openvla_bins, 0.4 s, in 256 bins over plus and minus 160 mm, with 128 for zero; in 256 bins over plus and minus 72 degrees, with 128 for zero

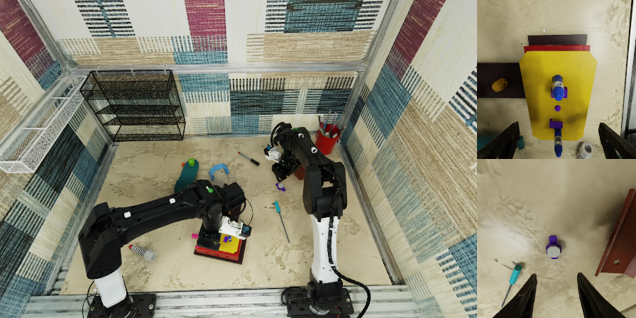R 185 72 975, 1 61 79, 77 -51 38, 48. L -76 246 786, 0 62 78, -21 76 -61, 88. Camera 881, -2 -63 -77

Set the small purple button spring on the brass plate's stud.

128 133 136 128 127 127 128 128 128 128 128 128 128 237
